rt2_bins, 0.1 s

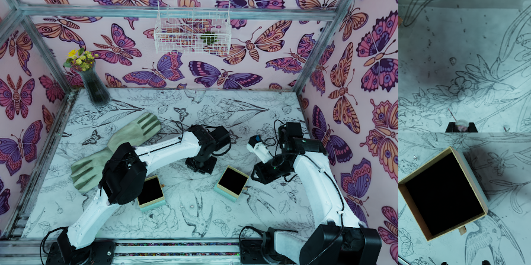R 216 -264 140, 14 34 -93, 49 -84 -24, 27. L 287 -78 33, 7 0 -100, -39 -92 -3, 12. Camera -93 -48 851, 56 -3 -83, -1 -100 3

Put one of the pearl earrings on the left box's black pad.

0 128 128 128 128 128 128 184 128 128 128 128 128 128 233
